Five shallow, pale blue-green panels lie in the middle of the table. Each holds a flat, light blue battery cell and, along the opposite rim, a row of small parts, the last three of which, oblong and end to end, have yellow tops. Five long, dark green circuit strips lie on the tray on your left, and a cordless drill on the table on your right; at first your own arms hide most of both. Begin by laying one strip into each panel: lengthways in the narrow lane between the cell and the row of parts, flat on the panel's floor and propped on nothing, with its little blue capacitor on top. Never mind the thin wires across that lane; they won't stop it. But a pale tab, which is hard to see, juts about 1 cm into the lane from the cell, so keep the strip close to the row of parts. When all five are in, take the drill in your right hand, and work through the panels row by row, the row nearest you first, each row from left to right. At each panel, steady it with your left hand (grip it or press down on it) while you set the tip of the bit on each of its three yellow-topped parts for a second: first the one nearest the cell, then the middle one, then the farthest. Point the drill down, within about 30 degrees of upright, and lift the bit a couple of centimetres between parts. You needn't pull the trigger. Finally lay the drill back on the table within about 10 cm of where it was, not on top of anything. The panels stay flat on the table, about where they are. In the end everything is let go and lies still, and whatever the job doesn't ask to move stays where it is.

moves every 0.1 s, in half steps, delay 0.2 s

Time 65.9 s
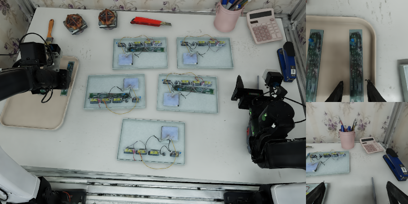C565 R575646343512514598599499488095 L413674358501586550600500498035

L501516492
L502514494
L502510496
L502508494
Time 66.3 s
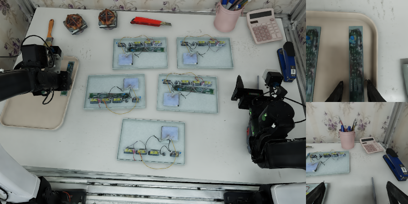C565 R575646343512514598599499488095 L413676358501587550600500498035

L502508494
L502508494
L502508494
L502508494
L504508494
L504508494
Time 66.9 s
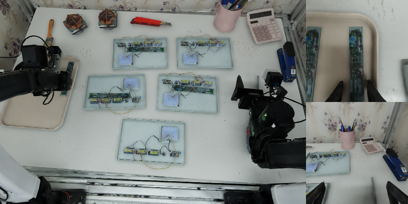C565 R575646343512514598599499488095 L413676358501586551600500498035

L504508494
L504508494
L502508494
L502508494
L502508494
L502508494
L502506494
L502506494496500498480
L502506494496500498480
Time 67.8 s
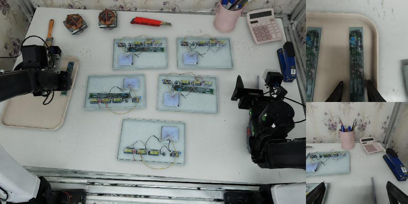C565 R575646343512514598599499488095 L413676358501586551600500498035

L503506492496500498489
L504506494496500498493
L504506494496500498493
L502506494496500498493
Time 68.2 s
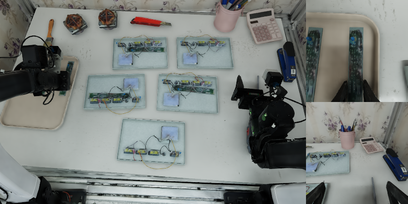C565 R575646343512514598599499488095 L413676359500586551600501498023

L502462498498502498490
L502418502500502498490
L502420502
L502428506
L501438516512502501490
L500442528516502501490
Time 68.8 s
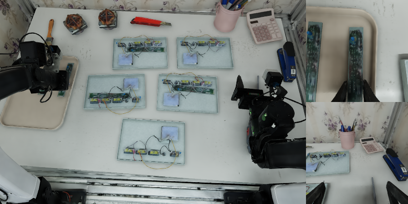C565 R575646343512514598599499488095 L413674355501589545600500498023

L515416519520504501490
L534392505520508501490
L555398488520520497490
L572426475518534495490
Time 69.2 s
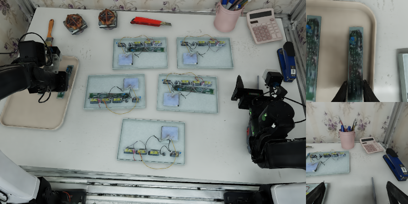C565 R575646343512514598599499488095 L414671353501590543600499498023

L560462472512532493490
L563484461506540494490
L569482463507548491490
L579472462509556491490
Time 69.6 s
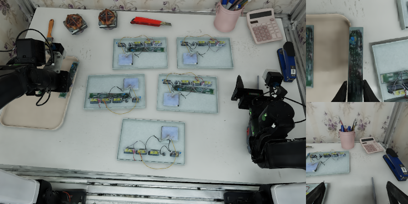C565 R575646343512514598599499488095 L422663348508589546599497487023

L583466462511560489490
L581468462511562489490
L581472458509562487490
L579476456509562487490
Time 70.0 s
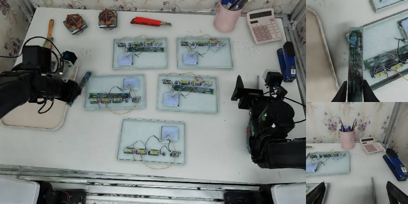C565 R575646343512514598599499488095 L432663340522589540593492465023

L579476456509562487490
L579474456507564487490
L577474456507564487490
L577472456507564485490
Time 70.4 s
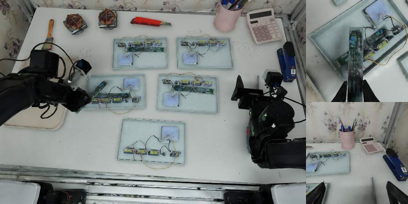C565 R575646343512514598599499488095 L442663332536589530580487442023

L575472458507562485490
L577470460505562486490
L577472462505562486490
L579476460503562486490
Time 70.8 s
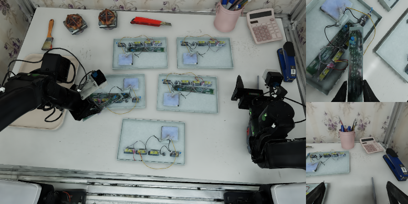C565 R575646343512514598599499488095 L452663323546588515560482422023

L577478454501560486490
L579478450499560486490
L581478450499558486490
L581482450499556486490
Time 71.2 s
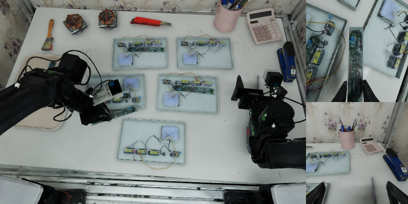C565 R575646343512514598599499488095 L462662315550587498535478409023

L573486453497550488490
L561488461499542488490
L552490470499532488490
L544492477501524488490
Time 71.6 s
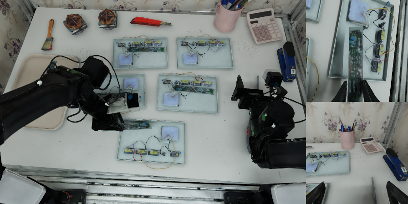C565 R575646343512514598599499488095 L473663307548586482510474404023

L543492483501518488490
L539490487503516488490
L538490493503514488490
L536490495503512486490
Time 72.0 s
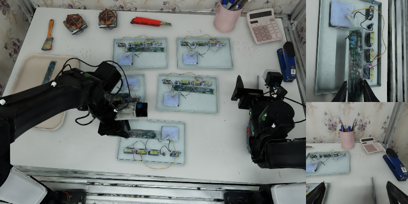C565 R575646343512514598599499488095 L477664302545585474499472404023

L536488497503510486490
L536488499505510486490
L536488497505510486490
L532488502505508486490
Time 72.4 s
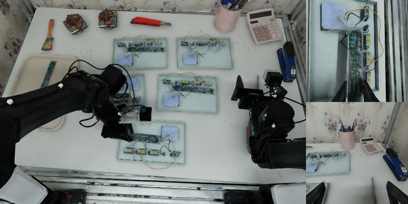C565 R575646343512514598599499488095 L479665300544585471495470405023

L526486504503506488490
L523486506503506488490
L522484504503504488490
L523482506503504488490
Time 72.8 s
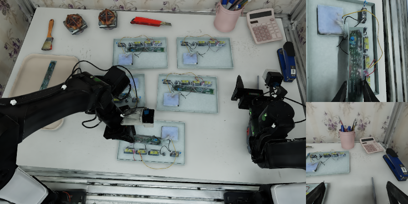C565 R575646343512514598599499488095 L481666299544585471493471405023

L523482506503504488490
L521484507503504488490
L514488505503504492490
L506494502502504494490
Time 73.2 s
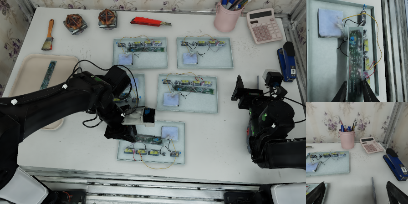C565 R575646343512514598599499488095 L482665299546584471492471405023

L502496500
hold
hold
hold
